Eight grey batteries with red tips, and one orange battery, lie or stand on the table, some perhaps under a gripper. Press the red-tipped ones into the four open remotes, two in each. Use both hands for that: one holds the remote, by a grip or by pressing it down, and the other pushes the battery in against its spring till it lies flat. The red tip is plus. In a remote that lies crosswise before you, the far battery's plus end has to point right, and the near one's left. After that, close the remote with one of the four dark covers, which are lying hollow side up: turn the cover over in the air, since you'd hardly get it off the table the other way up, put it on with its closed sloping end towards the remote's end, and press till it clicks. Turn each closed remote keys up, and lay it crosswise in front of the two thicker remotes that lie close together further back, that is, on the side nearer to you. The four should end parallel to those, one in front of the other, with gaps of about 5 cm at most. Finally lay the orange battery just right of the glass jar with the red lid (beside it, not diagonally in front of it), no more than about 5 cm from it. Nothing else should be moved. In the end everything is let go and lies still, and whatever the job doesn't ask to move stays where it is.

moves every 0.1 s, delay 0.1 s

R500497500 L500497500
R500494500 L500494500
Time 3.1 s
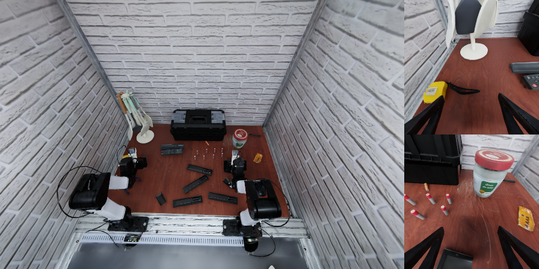C550 R553716374508547588600493495094 L392714379484544588599507515094

R499491501498497498500 L506491499500504500500
R498487503497495495500 L513488500500508500500
R495487507493489491500 L525490499500516500500
R493492509490485488500 L535496498498522500500
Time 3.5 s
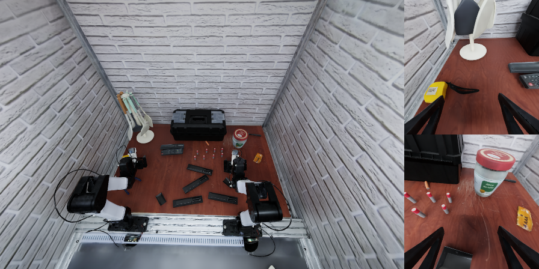C550 R553714374507549587599490498094 L393713379486544589599507512094

R492498507486482486460 L543500497498528500466
R491503504484481484460 L547502496497530500466
R491506502483480484460 L549501495498531501481
R491507501483479483477 L550500495499532501500
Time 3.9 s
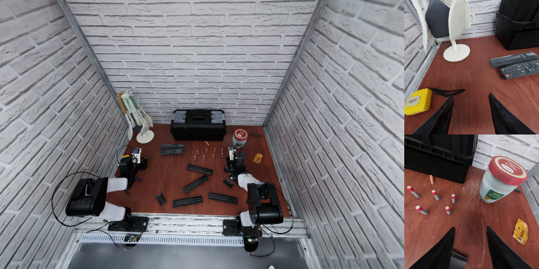C550 R551711378501557582596478514050 L403713378506547588599506490061

R491510501482479483486 L550497495499532500500
R491512500481479483500 L549496496500532500500
R491512499480479484500 L550495497500532500500
R490511499480479484500 L550497497500533500500
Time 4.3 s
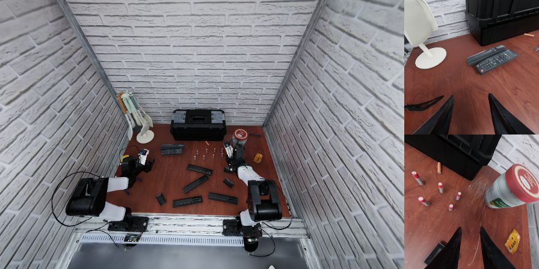C550 R549711381497569572586465537032 L418714376534548581591506459060

R490511498480479484500 L549500495499532500500
R490512497480479484500 L548501494498532499500
R489512495480478484500 L548500492498532499500
R490511495480478483500 L548500492498532499500
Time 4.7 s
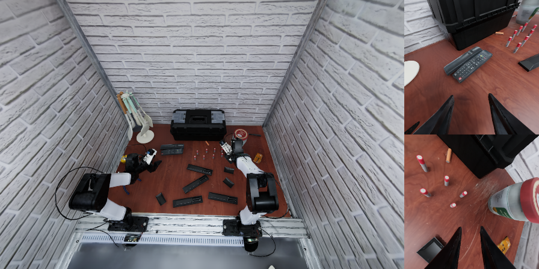C550 R547711383496578562573460555032 L429715375552550569578505437060

R491510495480479483500 L548500490498532499500
R492510494480479482500 L547501489498532499500
R493510493480480482500 L546502488497532499500
R494511492480480482500 L545502487497532499500
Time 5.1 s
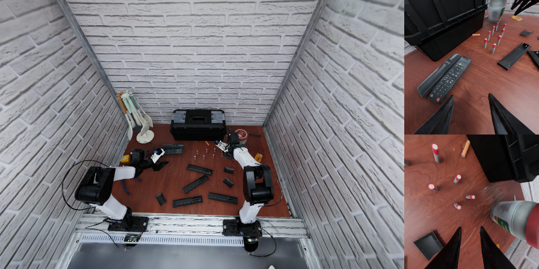C550 R544712386498587549554459574032 L442715374570551550557504418060

R495510492479480482500 L545502486497532499500
R496509492479480482500 L545502484496532498500
R496509492479480481500 L544503483496532498500
R497509490479480481500 L542503482495532498500
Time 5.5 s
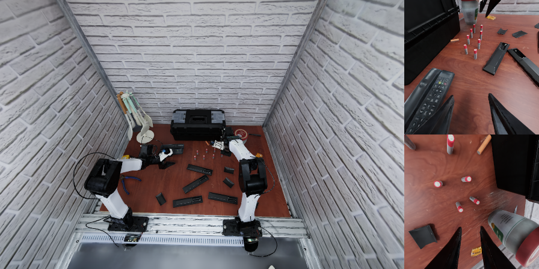C550 R542712388505593537533464587032 L455716374581552528531503405060

R497509489478480481500 L541503481495532498500
R498508489478480481500 L540502480494532498500
R499507489478480481500 L538503478493530498500
R500507488479482482500 L533503477493528498500
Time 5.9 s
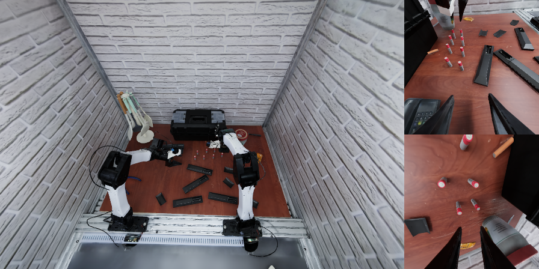C550 R539712391514595526510472595032 L468717373585553503502503400060

R502507485481485485500 L524503477493522498500
R502507484481486485500 L516506479493517498500
R502507485482486485500 L511508481493513498500
R502506488483487487500 L509508485493510498500
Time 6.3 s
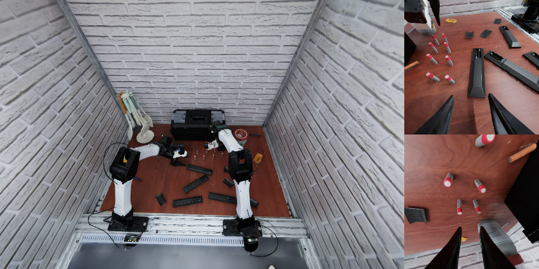C550 R538713393523595518494483598032 L476719371583554485482501402060

R502510486485490489500 L507506487494507497500
R504512484486492491500 L505503489495505497500
R505513484488494492500 L504501491495504497500
R503512487490495493500 L503501492495503497500
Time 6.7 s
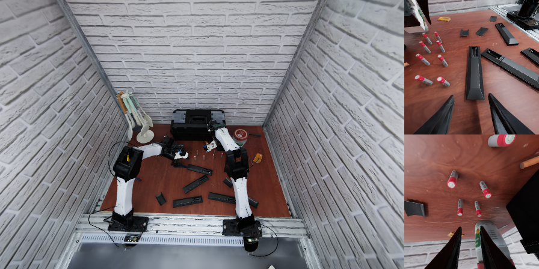C550 R538714393530595513484491598032 L477722370582554481477501403060

R502512489491496495500 L504500492495503497500
R502512489492497496500 L504498493495502497500
R502510489493497496500 L504497493495502497500
R502508489493498497500 L504497493495502497500
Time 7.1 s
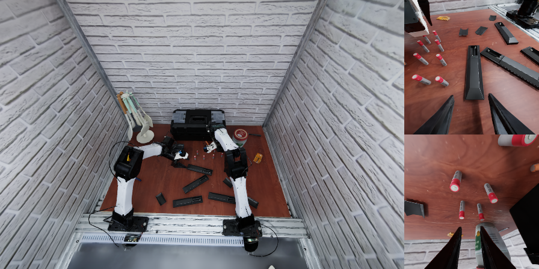C550 R538716392531594512482494598032 L477723370582554480476500403060

R502508489493498497500 L504497493495502497500
R502508489493498497500 L504498494496502497500
R502508489493498497500 L503498495497502498500
R502508489493498497500 L501498497
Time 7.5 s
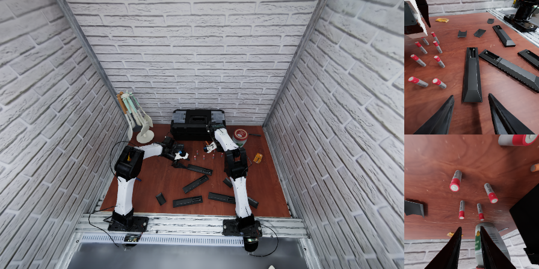C550 R538716392532594512481494598032 L477722368583552477475498403060

R502507489494498497500
R502505491495499498500
R501502494497499498500
R501501496
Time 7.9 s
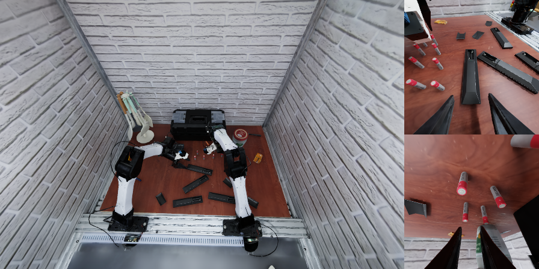C550 R538718391533594508480498598032 L478722368583551476474497404060

R501501498
hold
hold
hold
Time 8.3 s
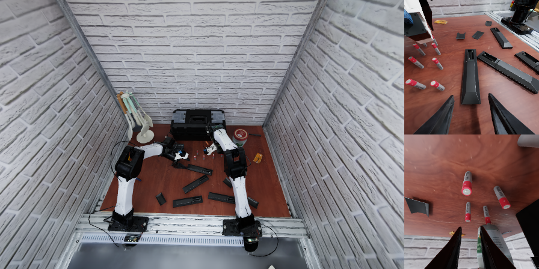C550 R539718390534594507479500598032 L478722368583551476474497404060

R499506498 L500509501
R498512497 L501518501
R497515497 L502523501
R496512501503501502500 L502524501
R496507505505501502500 L501518501
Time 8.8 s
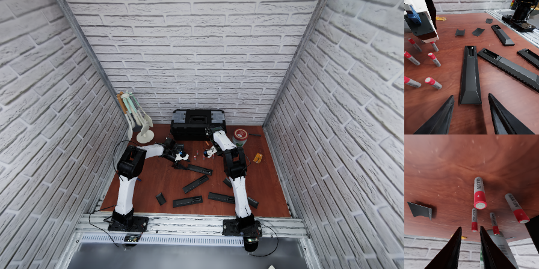C550 R539723387536593503479505598032 L478726368583551475474495404060

R496503507505502502500 L501515499
R496498509506502502500 L500512498
R496496508505502502500 L500511497
R497496507505501502500 L500509496
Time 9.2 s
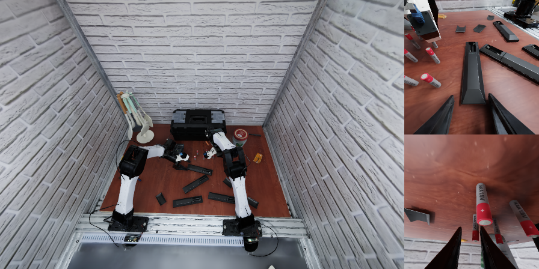C550 R539725386536593504478504598032 L478729369583550476474497404060

R497496506504501502500 L500508496
R497496506504501502467 L499507496
R497495506504502502467 L499506495
R497495505504501502487 L499506495
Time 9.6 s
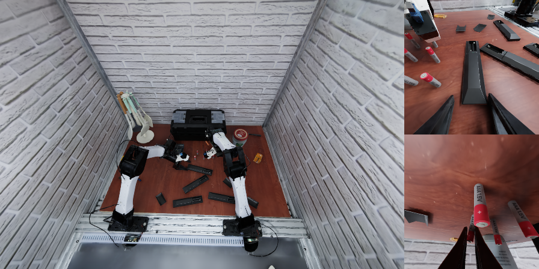C550 R539725387535593505478503598011 L478730369583550476474497404060

R498495503502501502491 L499506495
R498495502502501502491 L499506496
R498495501502501502491 L499506497
R499495502 L498506497500500502470
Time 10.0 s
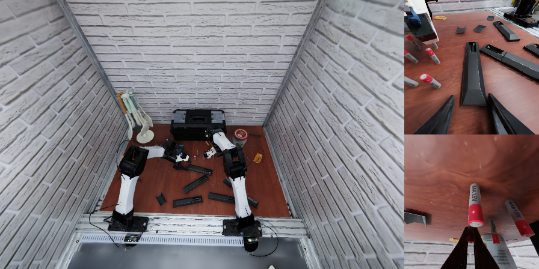C550 R538725388535593506479502598009 L479730369584549476474498404060

R499495501 L498506498500500503470
R500495501 L498506499500500503484
R500495500 L498506499500500503490
R500496500 L498506499500500503490
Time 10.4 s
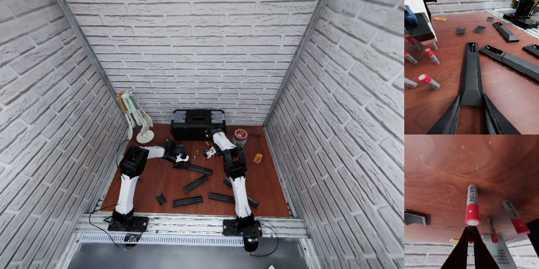C550 R538725388534594507480500598009 L479730368584548476473498404040

L498505499500500503490
L498505499
L498504499
R501499500 L498504499
R501496500 L498504499
R501488500 L498501499
R501480500 L498498499
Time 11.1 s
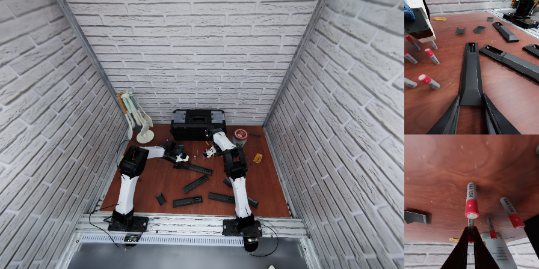C550 R538724388534594507480500598009 L479730368584548476473498404040

R498469497500501503491 L498498499
R496462494500502507491 L498499499
R491465486500505514491 L498499500
R487472481500507520491 L498499500
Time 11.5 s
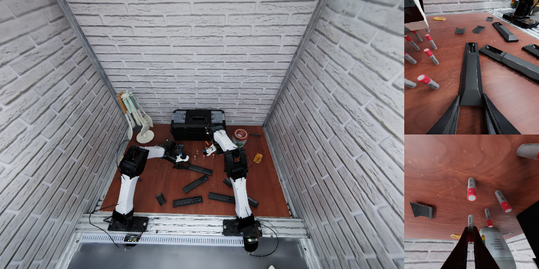C550 R537717388530595508480498598009 L479730368584548475473498404040

R485482477500509525491 L498498500
R485490475499510527491 L499498500
R482496480500510528491
R479497484501510529491 L499499500
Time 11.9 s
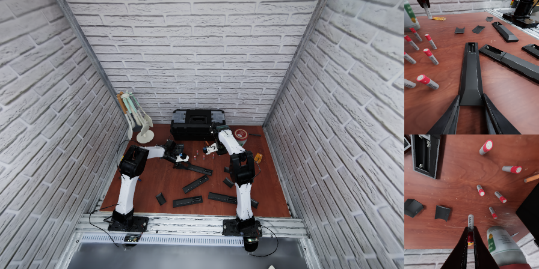C550 R533709378507600506491495599009 L479730368584549475473498404040

R476498486502509530491
R476498487503510531491 L499499501
R475500489504510531491 L499499501
R475501490504510531491
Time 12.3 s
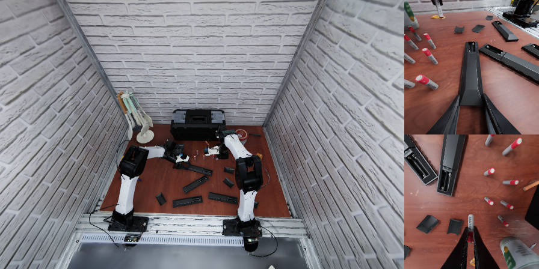C550 R529710371484599506501494600009 L479730368583550475473497404040

R474503492505510532491 L499499501
R474505493505510532491
R474506494505510532491 L499499501
R474506496506510532491 L499499501
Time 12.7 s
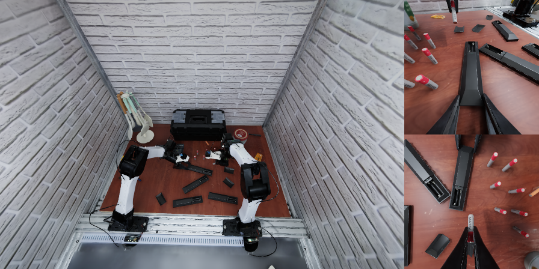C550 R524713363460591509513496599009 L479730367583550475473497404040

R475506498507509531491
R478504501507508529491
R481500505507507525491
R485498510508505519491
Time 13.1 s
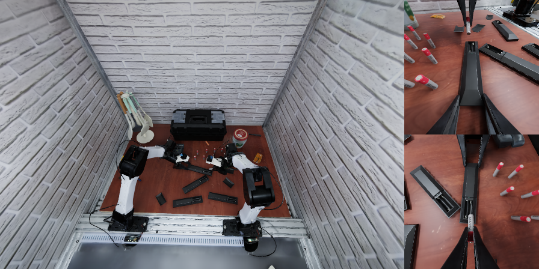C550 R519720356438577515525501597009 L479730367583550475473497404040

R488498511507503514491
R491498512506502511491
R493500510505501509491
R495502507504501508491
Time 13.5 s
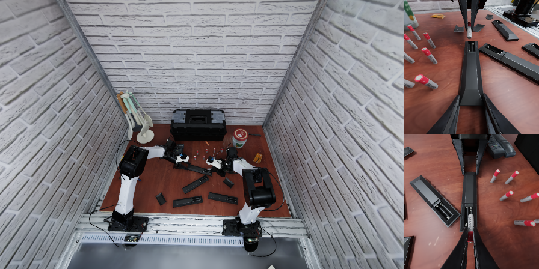C550 R516721357432571520528499596009 L479730367583550475473497404040

R496506505502501506491
R497508505501500505491
R498506506501500504491
R498506505500500504491
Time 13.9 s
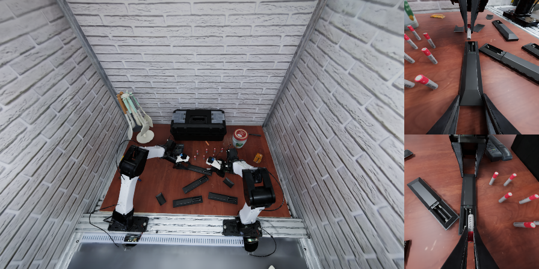C550 R516721357431568523529498596009 L479730367583550475473497404040

R498506503499500504491
R499506502499500504491
R499506502498500503491
R499507502498500503491
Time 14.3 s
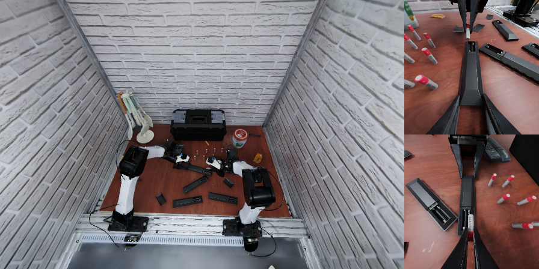C550 R516722358430567523529497596009 L479730367583550475473497404040

R499505502
R499502502
R499498502
R499498502
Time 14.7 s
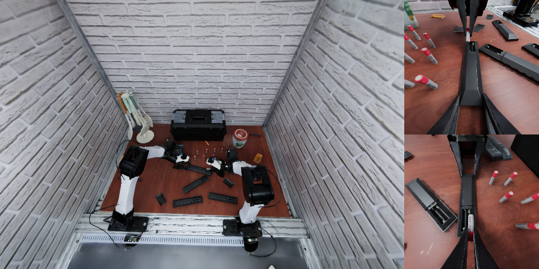C550 R515723358429566522529499596009 L479730367583550475473497404040

hold
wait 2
R498500501500500495491
R496500500499501491491
R495499501498502486491
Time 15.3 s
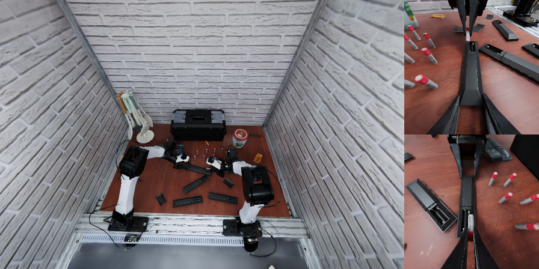C550 R515723358429566522529499596009 L479730367583550475473497404040

R495498501498503483491
R499497501499503486491
R503496501500504490491
R506496501501503493491
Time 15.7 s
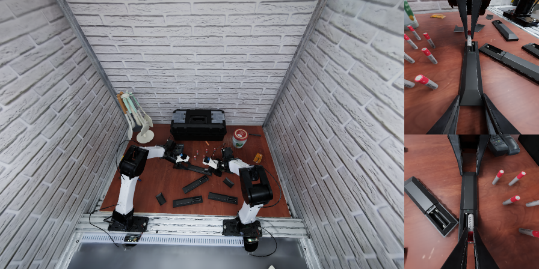C550 R513724358437575520530500596009 L479730367583550475473497404040

R504495502502502495491
R503499501501501496491
R502503500499501496491
R501505499499500496491
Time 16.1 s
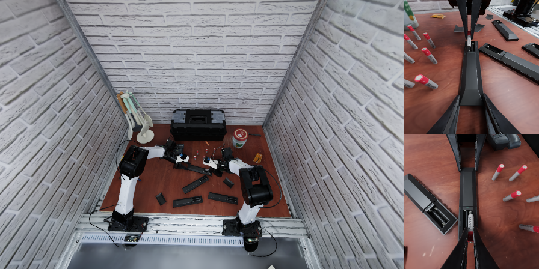C550 R513725358439576520531500595009 L479730367583550475473497404040

R501506499498500497491
R501506499498500497491
R501505500
R501505500499500498514
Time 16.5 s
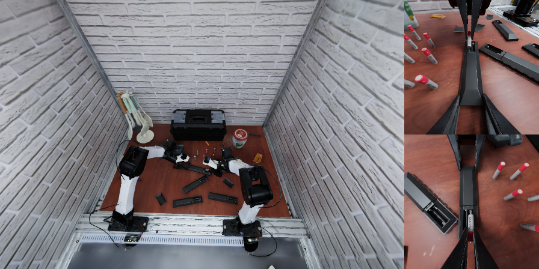C550 R514725357440577520531500595009 L479730367583550475473497404040

R500504500499500498511
R500504500499500498509
R500504500
R500504499
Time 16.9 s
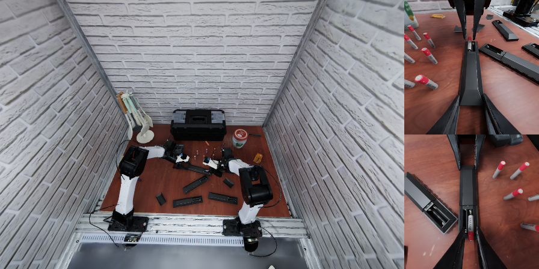C550 R514725357440577520531500595020 L479730367583550475473497404040

R500503499
R504497498498500493500
R508491498496500486500
R511491497494500481500
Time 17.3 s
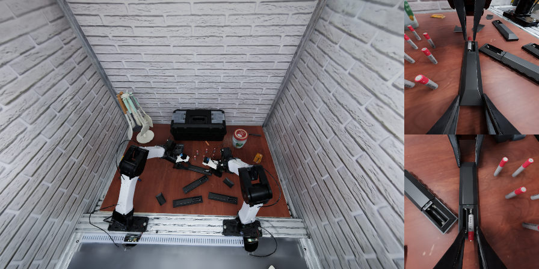C550 R514726357443580518531501595020 L479730367583550475473497404040

R514495495493500479500
R517501490492501477500
R519505487491501476500
R519507487490501475500
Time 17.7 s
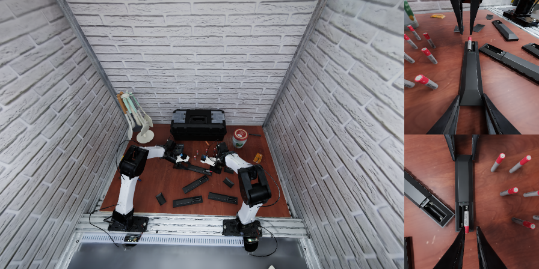C550 R515722359459590516531498595020 L479730367583550475473497404040

R520507488490501476500
R517506490492501482500
R517506490493502483500
R516507490493502482500
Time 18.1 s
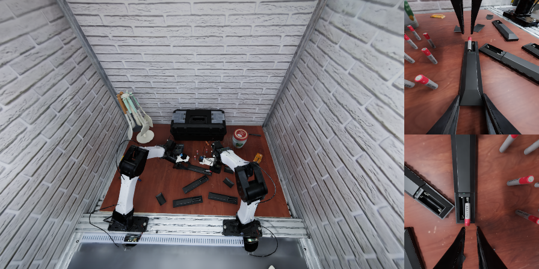C550 R519723357478597509530498595020 L479730367583550475473497404040

R513506492494501484500
R510505494496501489500
R510505494497501493500
R508503495498501496500
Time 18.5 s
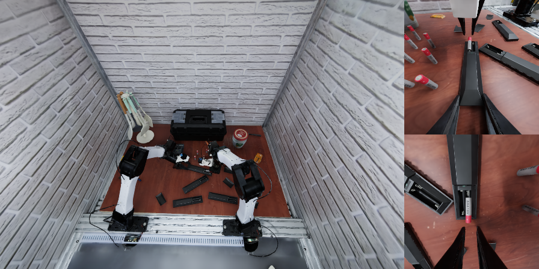C550 R521725356491599505531498595020 L479730367583550475473497404040

R505503496498501498500
R504503496
R504502496
R504502496
R504502496
R503502497
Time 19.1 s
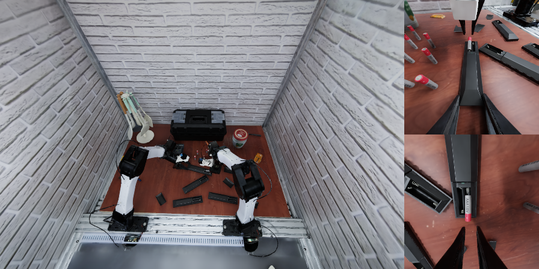C550 R521725356492600505531498595020 L479730367583550475473497404040

R503502497
R502502498
R501501498
R501501498
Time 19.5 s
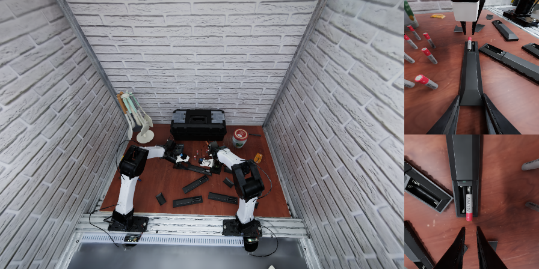C550 R522725356493600504531499595020 L479730367583550475473497404040

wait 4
R500502499500499499480
R500503499500499499480
R499503500500499500494
R499503501
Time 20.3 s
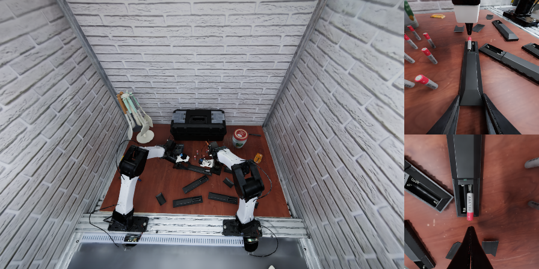C550 R522726355494600503531499595000 L479730367583550475473497404040

R494502503
R488501505
R485500507
R481498509
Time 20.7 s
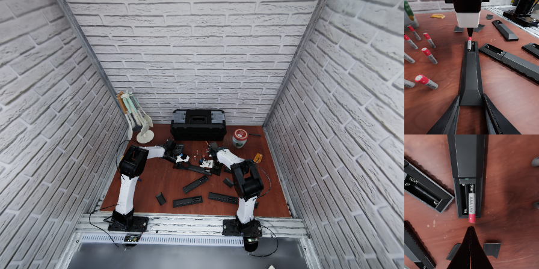C550 R522727354494600502531500595000 L479730367583550475473497404040

R480496511
R481496511
R485497510
R488499508
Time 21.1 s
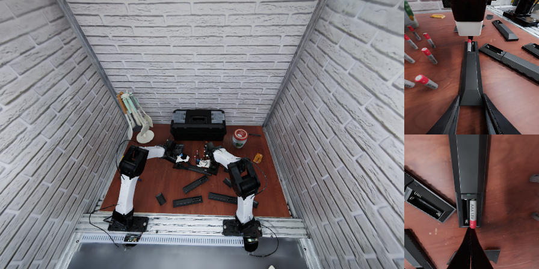C550 R517728355494600502530500595000 L479730367583550475473497404040

R497497506
R504495504503500502500
R503488504503500502500
R501482504503499502500
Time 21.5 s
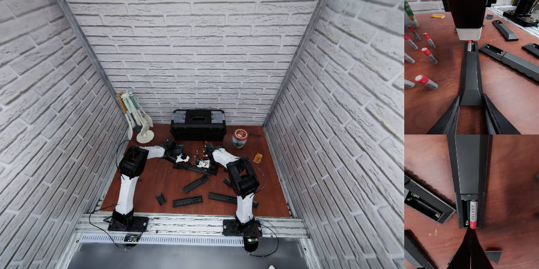C550 R518729355496600500532501595000 L479730367583550475473497404040

R487479508504499503514
R475477512504499503507
R476481513505499503500
R482489509504499503500
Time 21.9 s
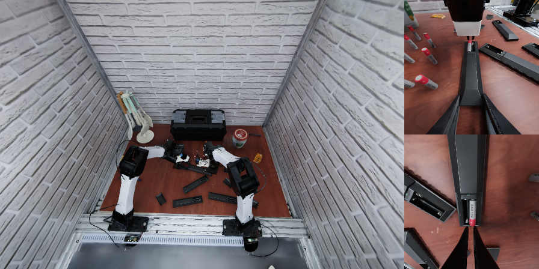C550 R516726356495600502531500595006 L479730367583550475473497404040

R493502502
R497507502
R497511502
R496513503
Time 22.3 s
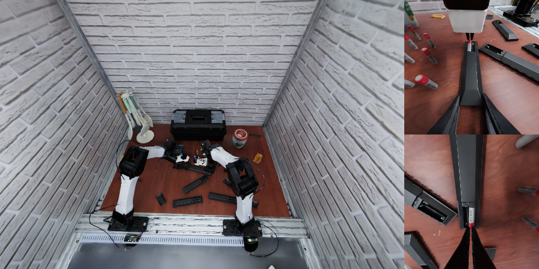C550 R513725357494600503531499595004 L479730367583550475473497404040

R496514502500500501500
R496513501499500501500
R498518494496500500500
R500524488493500499500
